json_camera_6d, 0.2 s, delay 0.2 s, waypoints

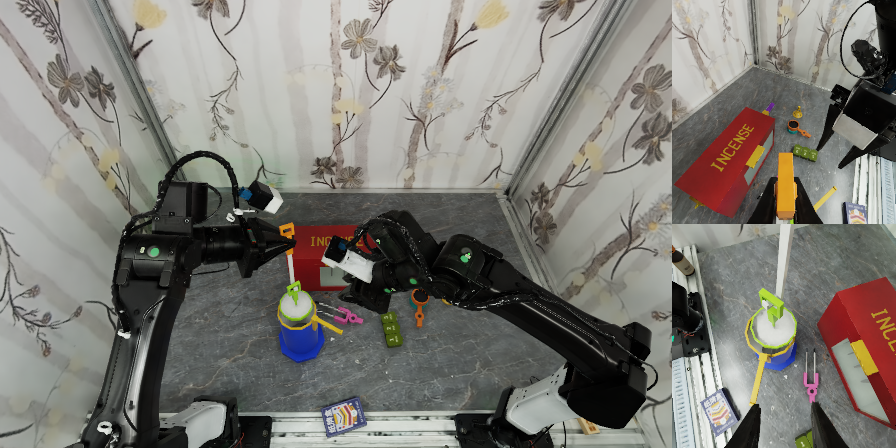R 23 124 664, -65 31 70, 30 -73 61, 35. L -88 31 618, 83 -1 55, 43 65 -63, 13. Camera 891, 1 -63 -77
{"right": {"position": [0.023, 0.124, 0.664], "rotation": [-0.701, -0.605, -0.379, 0.304, -0.733, 0.608], "gripper": 0.035}, "left": {"position": [-0.088, 0.031, 0.618], "rotation": [0.347, -0.763, -0.545, 0.428, 0.646, -0.632], "gripper": 0.013}}

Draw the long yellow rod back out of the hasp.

{"right": {"position": [0.022, 0.124, 0.665], "rotation": [-0.704, -0.600, -0.380, 0.306, -0.739, 0.601], "gripper": 0.036}, "left": {"position": [-0.087, 0.032, 0.619], "rotation": [0.355, -0.754, -0.553, 0.422, 0.657, -0.625], "gripper": 0.000}}
